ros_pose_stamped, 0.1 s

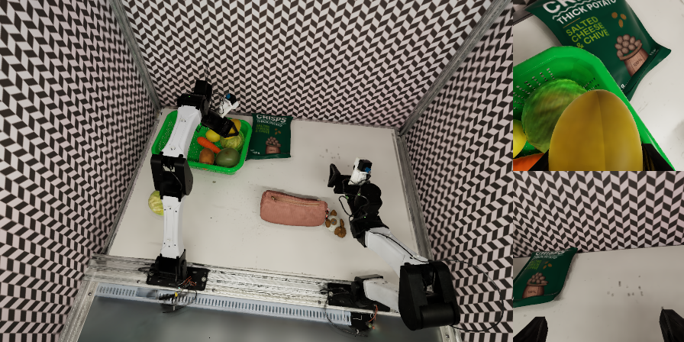R 382 -227 188, 97 18 -17, 15 -97 -16, 82. L 525 196 163, 29 -52 -80, -63 -74 24, 58. Camera -129 42 978, 51 3 -86, 10 -99 2
right_pose: {position: {x: 0.3817, y: -0.2273, z: 0.1879}, orientation: {x: -0.763, y: -0.007, z: -0.636, w: 0.113}}
right_gripper: {position: 0.0819}
left_pose: {position: {x: 0.5247, y: 0.1956, z: 0.1629}, orientation: {x: 0.903, y: -0.296, z: 0.231, w: 0.211}}
left_gripper: {position: 0.0584}

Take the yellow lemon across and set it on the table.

right_pose: {position: {x: 0.3817, y: -0.1887, z: 0.2068}, orientation: {x: -0.750, y: -0.017, z: -0.637, w: 0.175}}
right_gripper: {position: 0.0817}
left_pose: {position: {x: 0.5013, y: 0.1634, z: 0.1981}, orientation: {x: 0.903, y: -0.213, z: 0.209, w: 0.308}}
left_gripper: {position: 0.0179}
